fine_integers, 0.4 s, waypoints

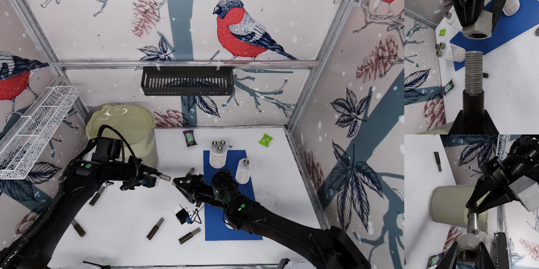R 260 47 258, 42 89 -18, 13 14 98, 26. L 307 143 248, 34 -67 -66, -74 24 -62, 21. Camera -83 -33 894, 67 0 -75, 0 -100 0
26045,4687,25821,5559,21739,18321,2574,30670,14317,24752,14193,-24318,12732,2120

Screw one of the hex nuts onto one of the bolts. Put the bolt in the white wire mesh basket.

25831,4830,25939,4631,21688,18088,0,29730,12564,24819,13387,-24518,12601,0
